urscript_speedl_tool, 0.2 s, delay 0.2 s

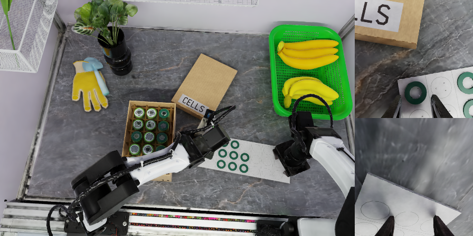R 359 883 153, -1 99 -10, 36 -9 -93, 50. L 88 869 238, 19 87 46, 93 -1 -36, 37. Camera 901, 0 94 34, 100 0 0

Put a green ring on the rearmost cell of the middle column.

speedl(in_tool([0.000, 0.000, 0.000, 0.00, 0.00, 0.00]), a=5) # right
rq_move(116) # right
speedl(in_tool([-0.025, -0.007, 0.042, 0.05, -0.09, 0.02]), a=5) # left
rq_move(148) # left
